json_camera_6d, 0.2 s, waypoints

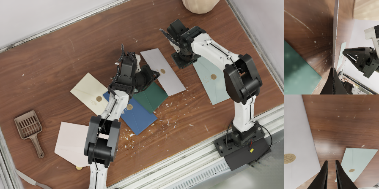R 174 -129 1452, 3 27 96, 87 -49 11, 19. L 59 -81 1428, 71 -23 67, 49 -52 -70, 2. Camera 1398, 0 -29 -96
{"right": {"position": [0.174, -0.129, 1.452], "rotation": [-0.497, -0.830, 0.252, 0.867, -0.486, 0.110], "gripper": 0.019}, "left": {"position": [0.059, -0.081, 1.428], "rotation": [-0.506, -0.822, 0.261, 0.487, -0.523, -0.700], "gripper": 0.002}}

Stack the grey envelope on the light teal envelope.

{"right": {"position": [0.190, -0.131, 1.428], "rotation": [-0.519, -0.823, 0.232, 0.855, -0.503, 0.126], "gripper": 0.020}, "left": {"position": [0.056, -0.084, 1.403], "rotation": [-0.513, -0.819, 0.257, 0.490, -0.525, -0.696], "gripper": 0.000}}
